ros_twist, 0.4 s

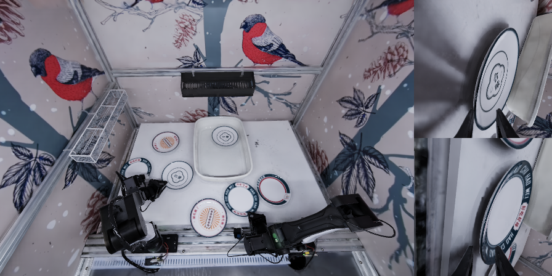R 99 -138 30, 72 19 -67, 65 17 74, 26. L 266 295 35, 63 -53 -57, 43 -39 82, 26. Camera -128 69 889, 64 -1 -77, -2 -100 -1

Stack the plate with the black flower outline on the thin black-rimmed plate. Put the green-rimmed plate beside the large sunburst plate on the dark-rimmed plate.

right_twist: {linear: {x: 0.021, y: -0.014, z: -0.014}, angular: {x: -0.05, y: -0.01, z: -0.06}}
right_gripper: {position: 0.020}
left_twist: {linear: {x: 0.002, y: -0.021, z: -0.016}, angular: {x: -0.02, y: 0.04, z: -0.03}}
left_gripper: {position: 0.020}
